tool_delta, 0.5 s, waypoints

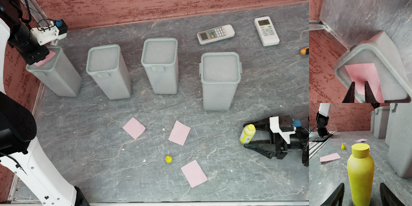R 162 661 228, -98 8 17, 17 1 99, 56. L -441 502 469, -25 92 31, 54 40 -74, 13. Camera 697, -14 87 47, 99 16 0

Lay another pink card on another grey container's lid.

R500500500500500500501 L515538418513503483509
